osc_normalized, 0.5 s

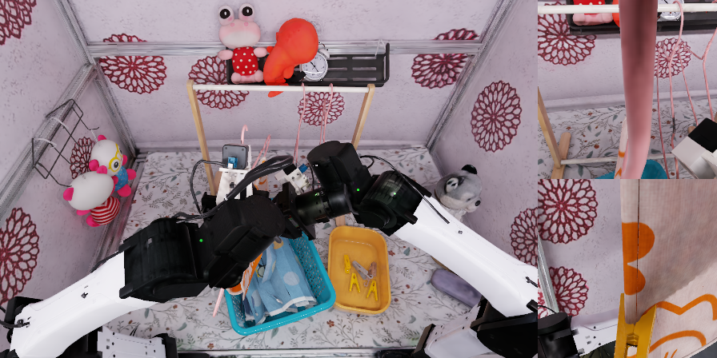R 180 74 380, 0 87 -50, -7 -50 -86, 13. L 211 96 467, 96 -13 -26, -14 -99 -1, 4. Camera -130 61 886, 64 -1 -77, -2 -100 -1

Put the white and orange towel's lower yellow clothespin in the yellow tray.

[-0.018, -0.084, 0.101, -0.197, 0.053, -0.014, 1.00, -0.002, 0.008, 0.003, -0.004, -0.004, 0.001, 1.00]
